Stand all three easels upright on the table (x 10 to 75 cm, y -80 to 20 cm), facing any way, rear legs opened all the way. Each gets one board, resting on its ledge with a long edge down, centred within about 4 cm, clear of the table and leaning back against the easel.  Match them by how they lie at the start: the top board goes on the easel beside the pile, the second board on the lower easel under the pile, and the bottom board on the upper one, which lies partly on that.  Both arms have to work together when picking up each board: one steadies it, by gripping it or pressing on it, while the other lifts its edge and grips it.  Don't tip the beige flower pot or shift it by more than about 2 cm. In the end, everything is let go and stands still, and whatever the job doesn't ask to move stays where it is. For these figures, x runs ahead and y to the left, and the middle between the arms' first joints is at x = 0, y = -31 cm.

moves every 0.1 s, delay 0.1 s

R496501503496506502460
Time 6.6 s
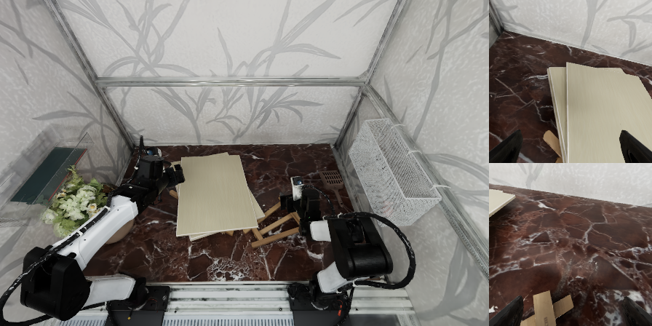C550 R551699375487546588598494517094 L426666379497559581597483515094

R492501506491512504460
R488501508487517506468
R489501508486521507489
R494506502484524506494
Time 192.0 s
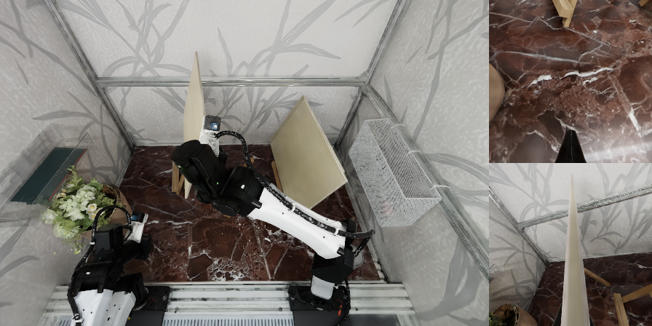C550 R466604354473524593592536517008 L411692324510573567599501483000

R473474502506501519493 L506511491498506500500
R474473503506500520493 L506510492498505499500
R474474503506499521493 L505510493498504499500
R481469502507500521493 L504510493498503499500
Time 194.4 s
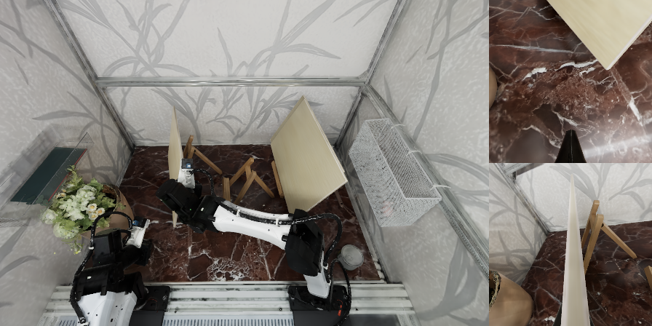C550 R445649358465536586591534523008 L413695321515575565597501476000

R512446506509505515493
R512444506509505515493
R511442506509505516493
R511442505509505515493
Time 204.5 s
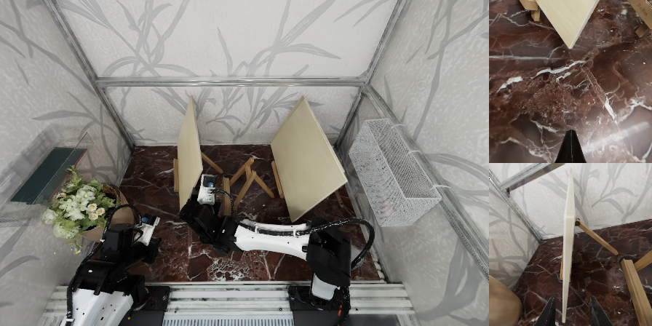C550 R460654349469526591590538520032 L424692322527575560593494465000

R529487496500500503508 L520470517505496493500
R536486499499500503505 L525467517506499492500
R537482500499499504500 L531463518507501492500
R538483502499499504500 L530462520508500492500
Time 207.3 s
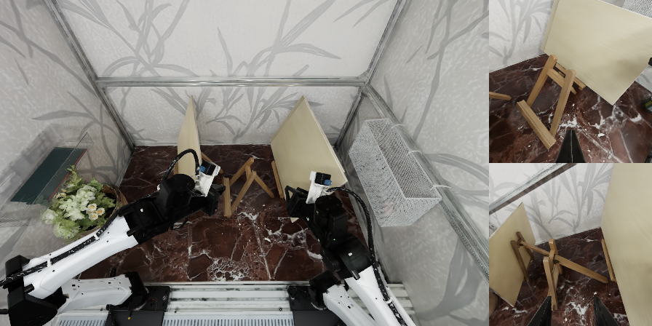C550 R537644342470529591588544515039 L485642345564541565575488434000

R516499489501496499500 L536462512512505496500
R517498487502497499500 L539461513513505496500
R513498486502495499500 L540461513513505496500
R510499487502495500500 L537463512512505496500
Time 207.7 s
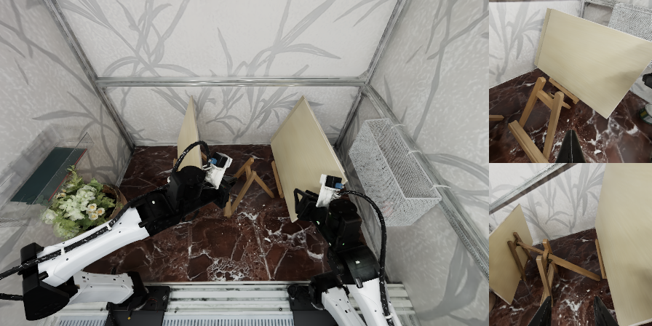C550 R545644340473529592589544512039 L494635347568535564571491430000

R508500488502495500500 L537464512512505496500
R507500488502495499500 L538465511512505496500
R504499489502494499500 L534468509511505496500
R504498489503495499500 L536470510511505496500
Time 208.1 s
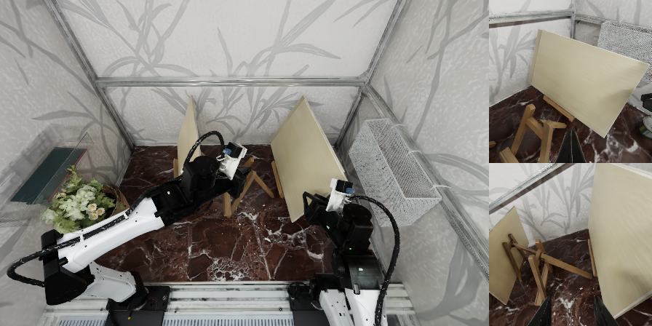C550 R551645337476530593589544509039 L505627351572527564568494427000

R504497489503495499500 L538471511511505496500
R500496490503495499500 L531475508509504496500
R502497491503495499500 L532483510507504497500
R502497491503495499500 L532490512506503498500
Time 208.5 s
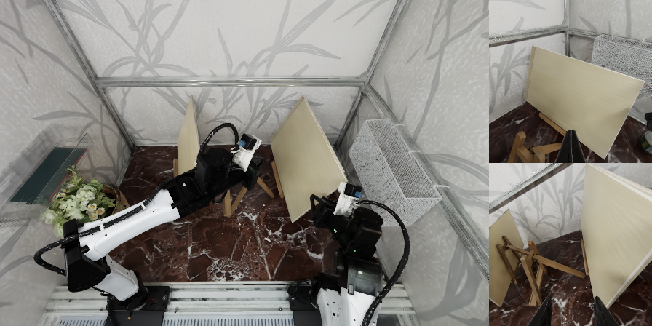C550 R556646335478530593589544507039 L515621355574521564566498425000

R507497492504497499500 L538494518505503498500
R506497492504496499500 L542501520505503499500
R505498494505495499500 L543505521504503499500
R506499496504494499500 L542505522503503499500
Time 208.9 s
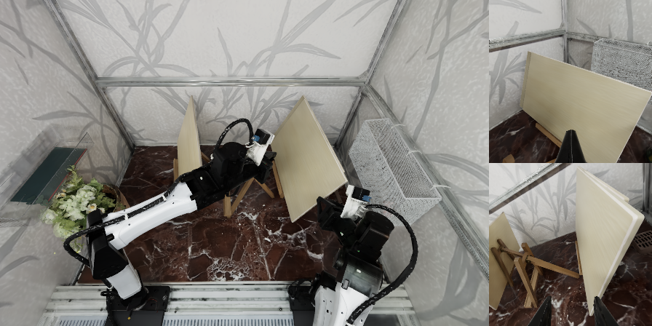C550 R562646334483529594590544503039 L525622362575519564565499424000

R501499498504493499500 L531500514503503498500
R502500501503493499500 L530501514503503498500
R504501502504493499500 L531503516503502499500
R511502505504495499500 L534507520503502498500
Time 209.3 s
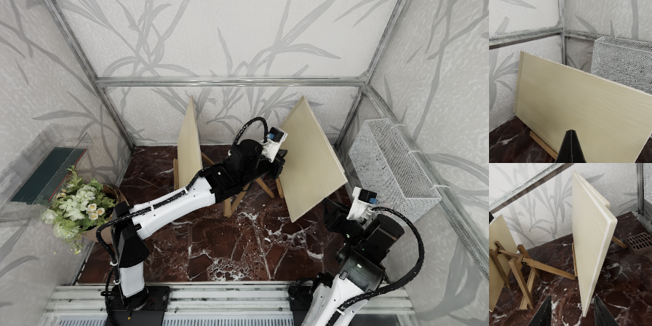C550 R566647333483528595590544503039 L534625367575519563565499424000

R515503507504496499500 L533517521502502500500
R510500509505494498500 L527526520
R507497509505493497500 L525524518502502500500
R504495509506494496500 L522522517503502500500
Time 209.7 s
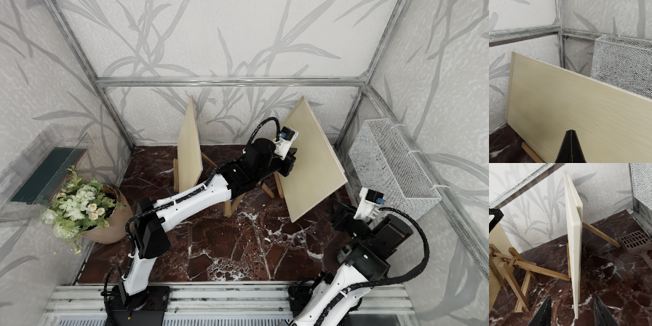C550 R572651335483528594588547501039 L544632373575519563564499423000

R503495509505494496500 L521519519503502499500
R501494507505495496500 L520518520504502498500
R499493504505496496500 L519519521503502498500
R497493502505496497500 L517522518503502498500
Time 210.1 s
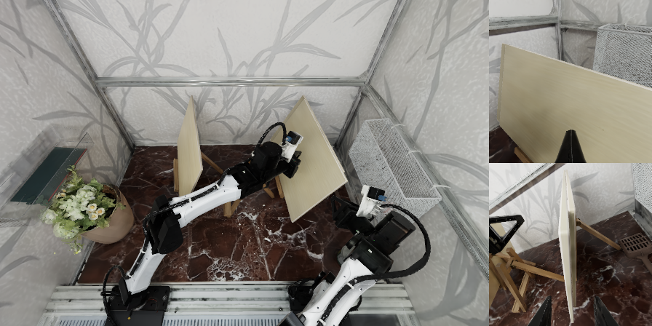C550 R574651338482528594589546504039 L549640378576520562564499423000

R495493500504496497500 L517522514503502498500
R495493500504496497500 L515523509503501499500
R495494500504497498500 L514522507503501498500
R496494500503497498500 L513521505504501498500
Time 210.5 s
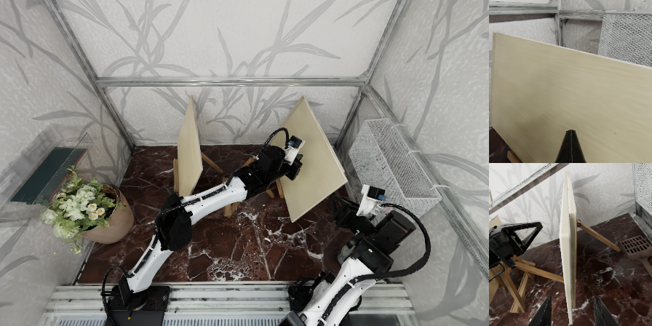C550 R574651338481527594589545505039 L553649382576520562564499423000

R497496500502498499500 L513523504503501498500
R498498500 L511522502503501499500
L512526502
L512527502
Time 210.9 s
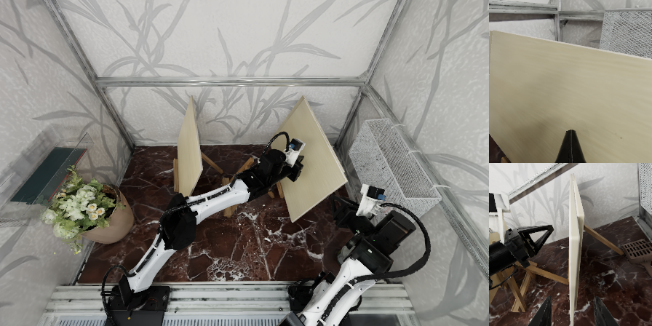C550 R574650338479525595590544508039 L555652383576517563564499423000

L510524502
L510522502
L510518501
L511516501
